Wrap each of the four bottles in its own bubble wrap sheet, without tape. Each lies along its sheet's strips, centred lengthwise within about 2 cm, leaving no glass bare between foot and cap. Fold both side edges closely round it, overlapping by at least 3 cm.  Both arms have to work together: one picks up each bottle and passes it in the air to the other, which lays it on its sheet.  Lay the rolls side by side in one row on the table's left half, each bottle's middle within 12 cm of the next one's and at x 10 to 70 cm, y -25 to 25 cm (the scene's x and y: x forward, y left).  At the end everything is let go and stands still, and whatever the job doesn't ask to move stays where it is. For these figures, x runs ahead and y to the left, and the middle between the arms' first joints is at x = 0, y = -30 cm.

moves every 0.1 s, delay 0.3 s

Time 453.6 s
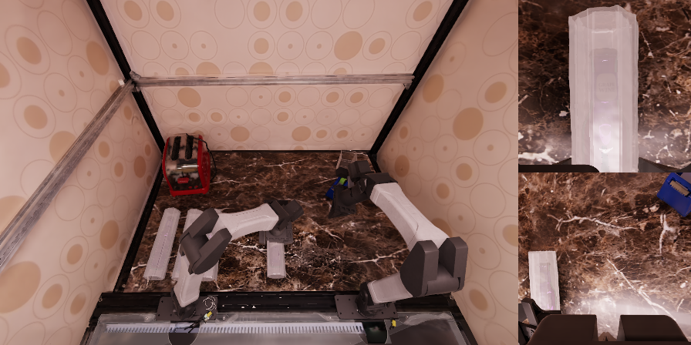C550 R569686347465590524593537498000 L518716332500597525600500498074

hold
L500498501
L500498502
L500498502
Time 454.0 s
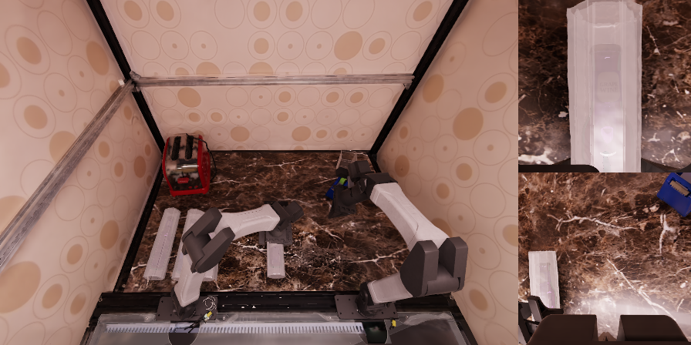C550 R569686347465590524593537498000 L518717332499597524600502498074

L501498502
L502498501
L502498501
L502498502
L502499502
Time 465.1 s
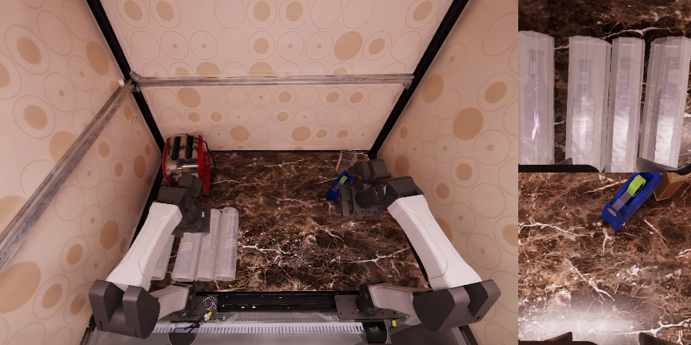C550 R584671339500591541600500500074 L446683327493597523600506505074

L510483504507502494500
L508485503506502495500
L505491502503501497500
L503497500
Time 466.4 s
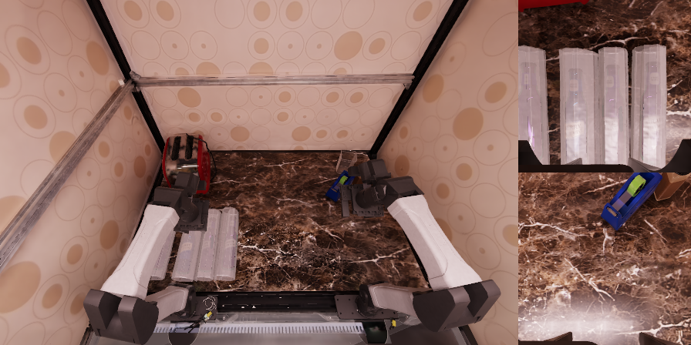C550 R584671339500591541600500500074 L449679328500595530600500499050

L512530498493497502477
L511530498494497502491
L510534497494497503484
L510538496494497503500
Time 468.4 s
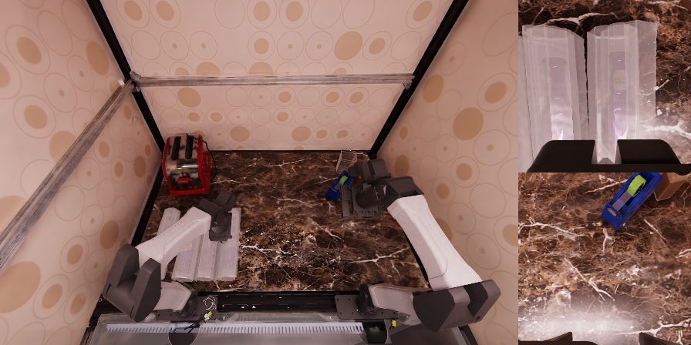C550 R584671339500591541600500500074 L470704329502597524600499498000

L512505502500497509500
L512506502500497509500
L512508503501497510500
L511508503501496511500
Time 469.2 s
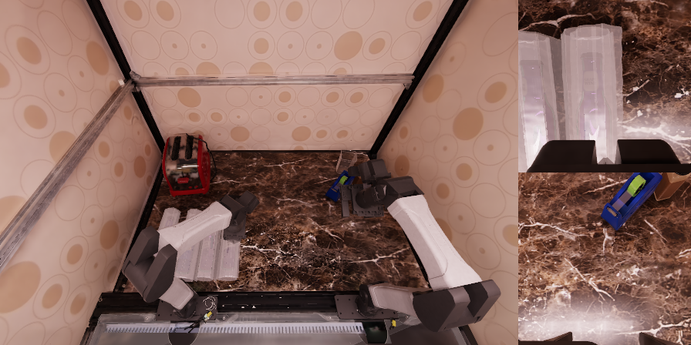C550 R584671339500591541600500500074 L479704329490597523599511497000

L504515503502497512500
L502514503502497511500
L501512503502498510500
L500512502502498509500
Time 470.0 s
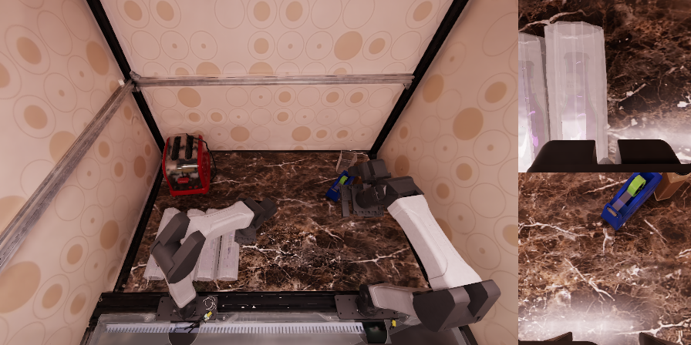C550 R584671339500591541600500500074 L484710329473594523596528499000

L498508501501499505500
L499506502502499504500
L499505501502500503500
L499505501501500504500
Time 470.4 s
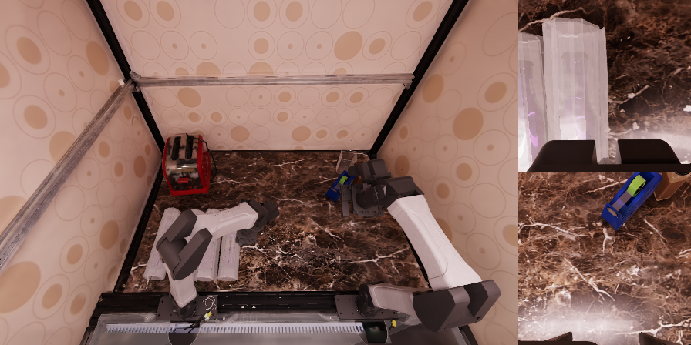C550 R584671339500591541600500500074 L484712330469592523595532499000

L498505500501500504500
L499504500
L499503500
L499502500
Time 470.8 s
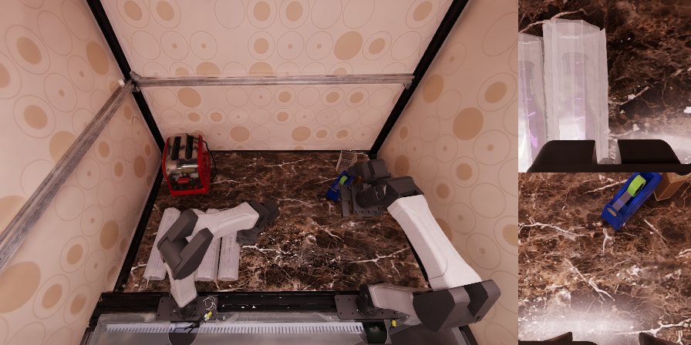C550 R584671339500591541600500500074 L484712330467592524594534499000

L499501500
hold
hold
hold
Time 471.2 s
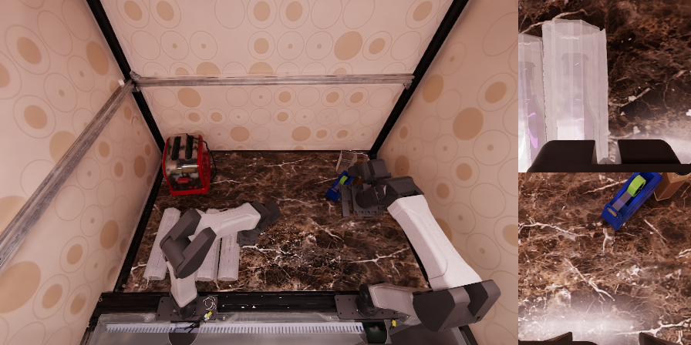C550 R584671339500591541600500500074 L483713330466591525594535500000

L505497500499500497500
L510494500499500495500
L512480500500500490500
L512468499499500486500
L506456498500500483514
L503448500502500481506
L493449501502501482518
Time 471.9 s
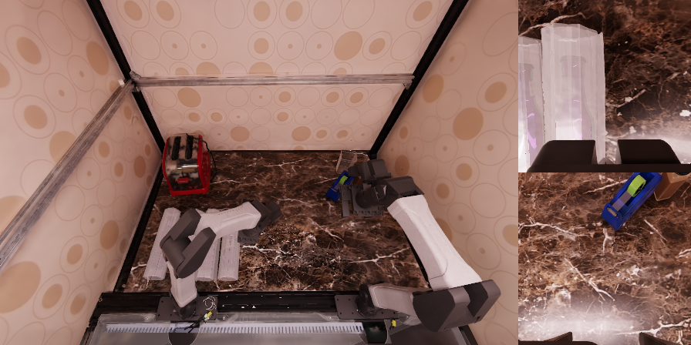C550 R584671339500591541600500500074 L485711330468591524594533500000

L486454500502502484510
L479459498501502487530
L475461497502503488515
L472462497502503489526
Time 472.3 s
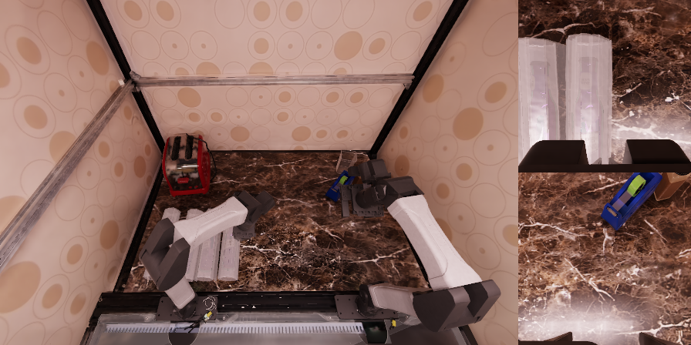C550 R584671339500591541600500500074 L483698329480595525598520502015

L471463496503504489516
L471463496503505490526
L472463496504505490516
L483473498503505492508
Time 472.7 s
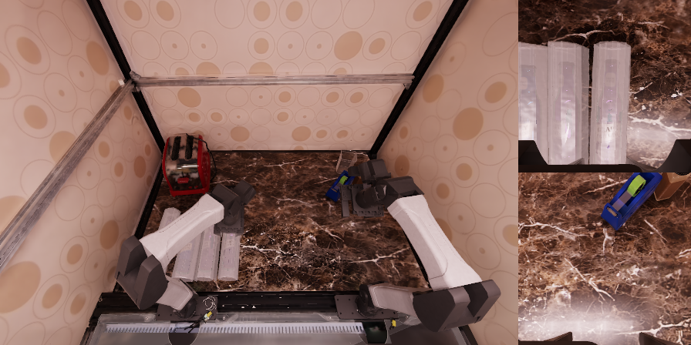C550 R584671339500591541600500500074 L474687329488596526599511504052

L494484498503505494500
L501492498501505495500
L501494498501503496500
L500494498501502496500
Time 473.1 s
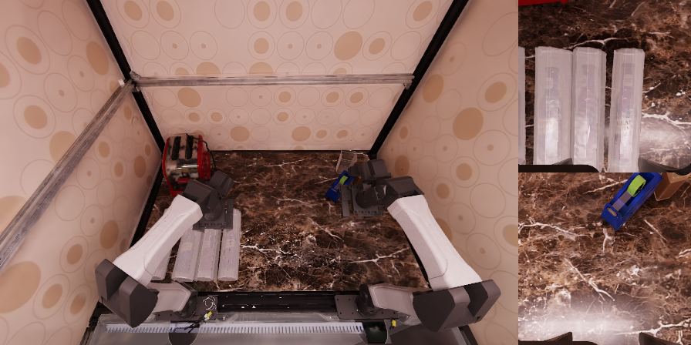C550 R584671339500591541600500500074 L465678328494596528600505504074

L500494498502502497500
L500494499502501497500
L500496499
L500498500
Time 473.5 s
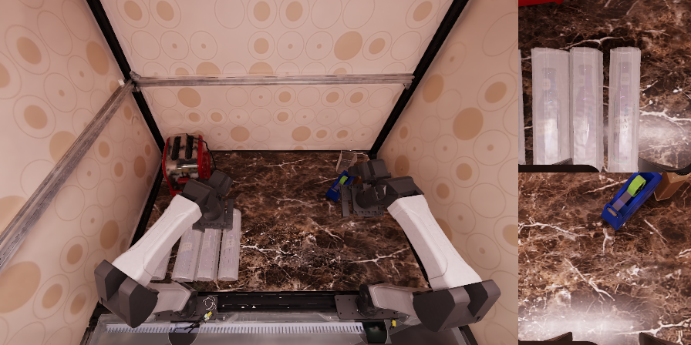C550 R584671339500591541600500500074 L465678328496596528600504501074

hold
hold
hold
L492512502499500500500
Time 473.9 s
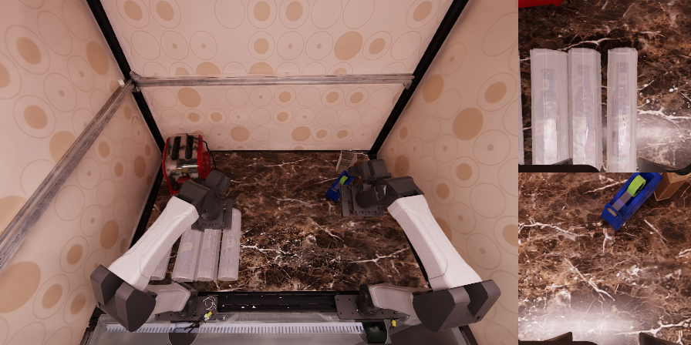C550 R584671339500591541600500500074 L465676328499596529600501500074

L485525503
L481534500497501501500
L478543494493502503500
L478545495493503502500
L480541494493503501500
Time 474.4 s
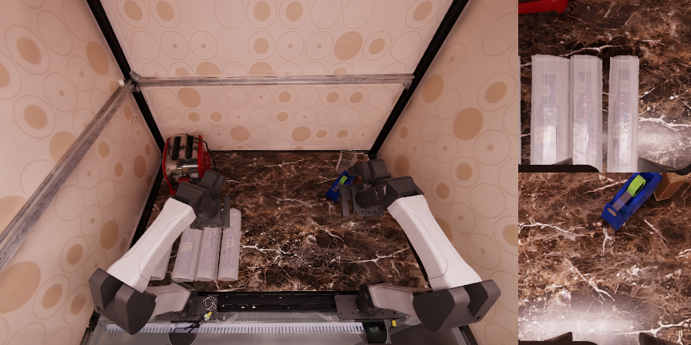C550 R584671339500591541600500500074 L463679330500595532600499502074

L483541492493503501500
L485542493494503501500
L489542491495503501500
L493540490494502501500
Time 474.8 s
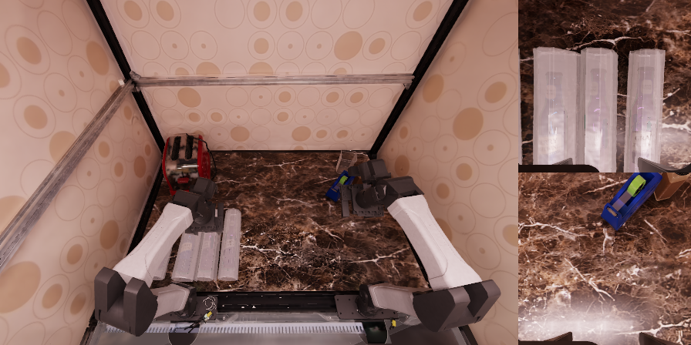C550 R584671339500591541600500500074 L456690331499596528600500503074

L497538489494502501500
L498538490494501501500
L499537488493501502500
L499535487493500502500
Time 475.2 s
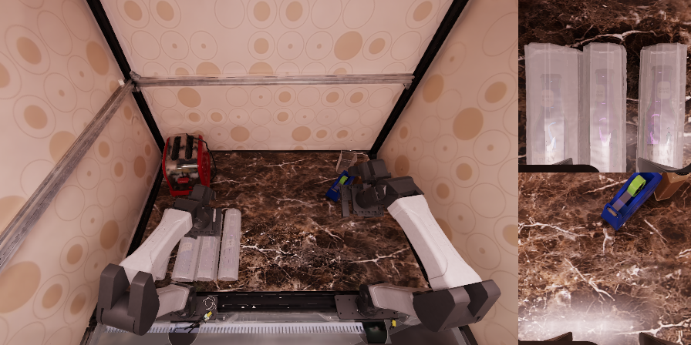C550 R584671339500591541600500500074 L453700332500596529600499501074

L501530487494500502500
L502527487494500502500
L501525487494500502495
L502525487494500502495
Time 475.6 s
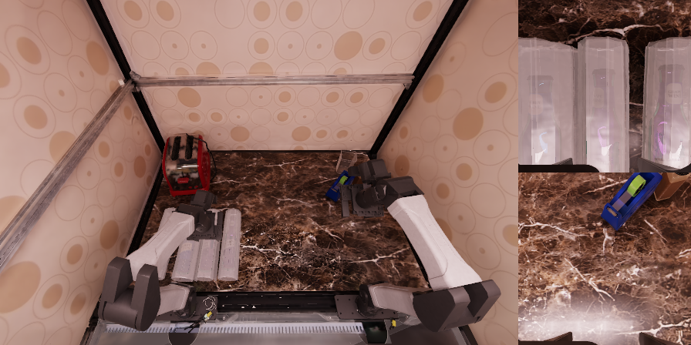C550 R584671339500591541600500500074 L454707332501596529600499500074

L501524487493499502500
L501523486493499502500
L500523486494499502500
L500523486494500502500
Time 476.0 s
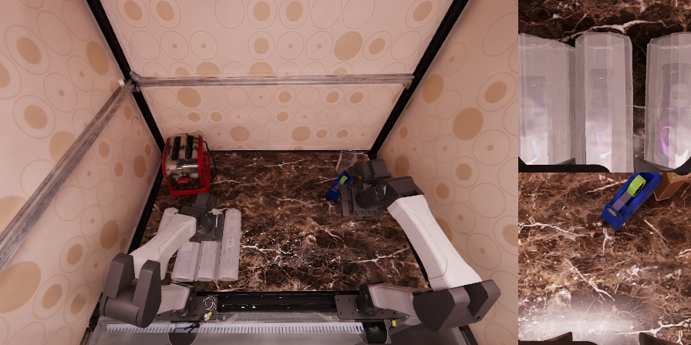C550 R584671339500591541600500500074 L454711332501596529600499500068

L498521486494500502500
L496518486494500502500
L494516486494500502500
L492515486494500502500
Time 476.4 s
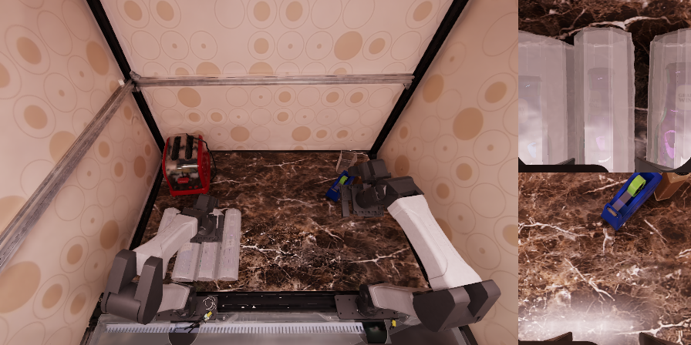C550 R584671339500591541600500500074 L454714333501596529600499500068

L491515486494500502500
L490515487494500502500
L492514487494500502500
L494514487495501502500
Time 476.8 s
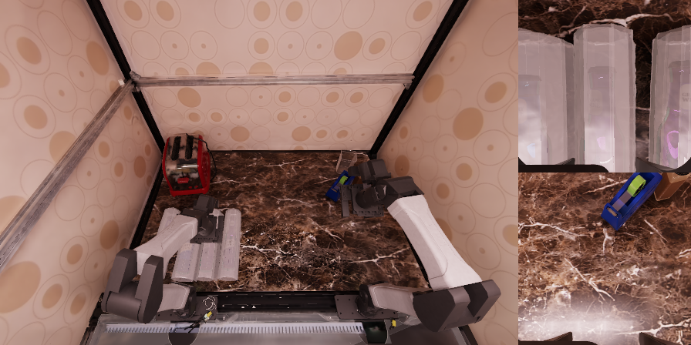C550 R584671339500591541600500500074 L454714332501596529600499500068

L494514487495500502500
L495514487495500502500
L494514487495500502500
L494514487495500503500
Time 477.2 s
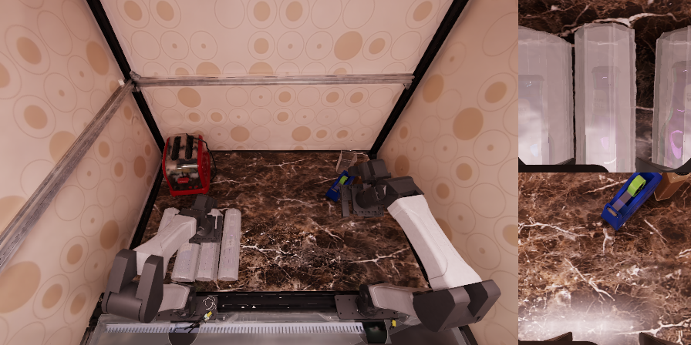C550 R584671339500591541600500500074 L453714332501596528600498500068

L494511488495500503500
L495508491496500503500
L496505495498500502500
L497503497
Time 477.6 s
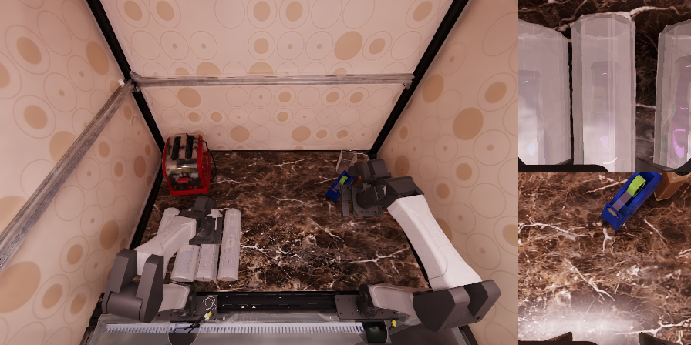C550 R584671339500591541600500500074 L453716331502596527600498500068

L497502498
L497501499
L498501499
L498501500
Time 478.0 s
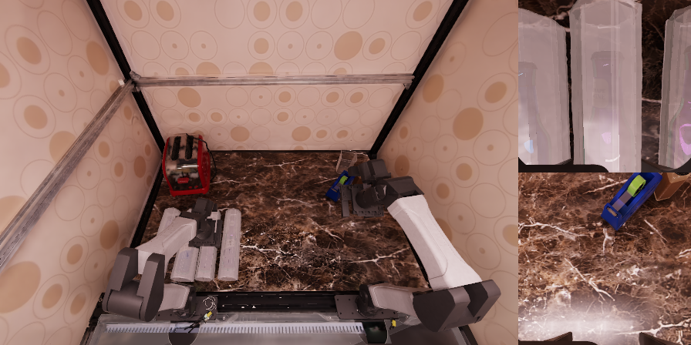C550 R584671339500591541600500500074 L452718329501597525600499499068

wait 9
L500499500500500500505
L500499500500500500505
hold
L502499500
L502499500
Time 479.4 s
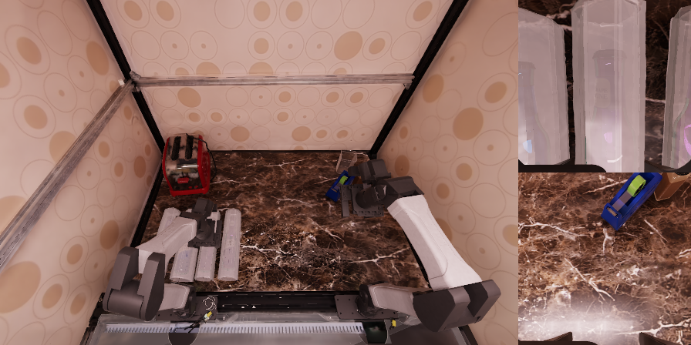C550 R584671339500591541600500500074 L451718329500597524600500500071

L502499500
L503496500
L505494500
L505485501
L506476503
L507465509504499499500
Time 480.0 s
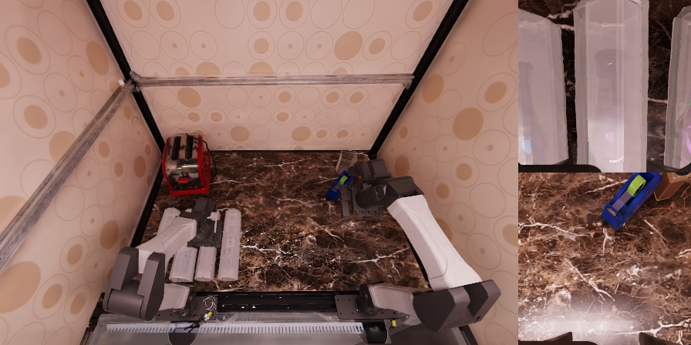C550 R584671339500591541600500500074 L451718329499597524600501500073

L508456515507499498500
L508450518509500497500
L507448517510500496500
L504444516511500496500
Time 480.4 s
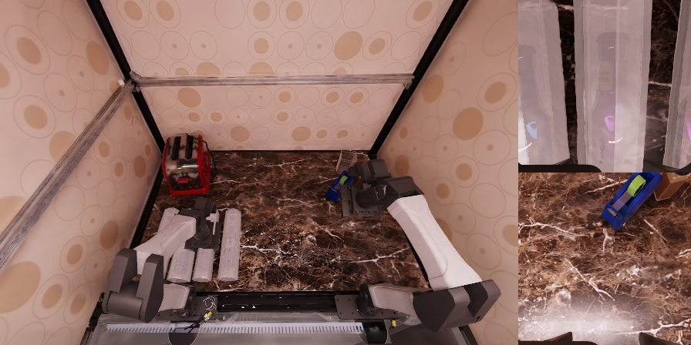C550 R584671339500591541600500500074 L450714325497599516600503500073

L502441514511500495500
L499437513511501495500
L497436512512501495500
L497436510512502495500
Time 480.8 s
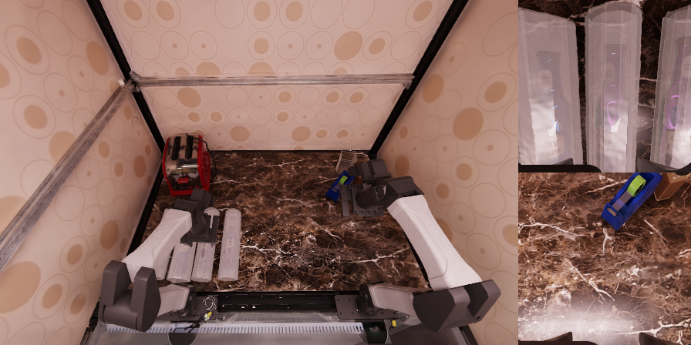C550 R584671339500591541600500500074 L449700325496598517600504500073

L497436509512502495500
L502454509510502495500
L506472509509503495500
L509485506506503495500
